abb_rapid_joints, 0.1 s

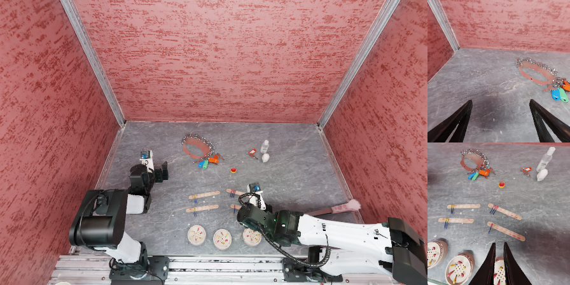R joints 69 69 39 -30 35 49, 188 -88 123, 69 16 -71, 20 -98 -3, 13. L joints 2 90 21 47 3 -4, 388 308 99, 93 -2 -37, 0 -100 7, 92. Camera -124 56 882, 63 -1 -77, 1 -100 1
T_ROB_R: MoveAbsJ [68.7,68.6,38.9,-30.2,35.2,48.9], vmax, fine, tool0;
T_ROB_R: g_MoveTo 12.8;
T_ROB_L: MoveAbsJ [1.9,89.5,21.0,46.9,2.7,-3.6], vmax, fine, tool0;
T_ROB_L: g_MoveTo 92.2;

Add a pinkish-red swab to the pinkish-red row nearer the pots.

T_ROB_R: MoveAbsJ [76.5,73.6,45.4,-40.8,36.2,59.0], vmax, fine, tool0;
T_ROB_R: g_MoveTo 13.1;
